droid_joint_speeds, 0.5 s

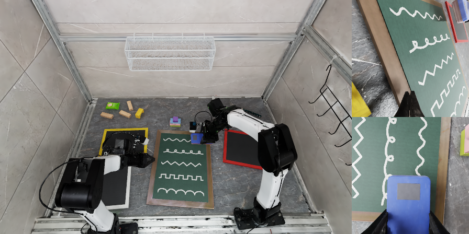R joints 17 110 81 -48 -22 -65, 375 -127 88, 9 42 -90, 99 -11 4, 53. L joints -9 97 37 -3 45 2, 302 136 41, 22 -75 -62, -45 -64 62, 0. Camera -111 69 898, 62 -7 -78, -11 -99 1

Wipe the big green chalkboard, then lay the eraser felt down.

[0.01, 0.08, 0.04, 0.09, 0.01, 0.08, 0.59, 0.00, 0.00, -0.01, 0.01, 0.01, 0.00, 1.00]
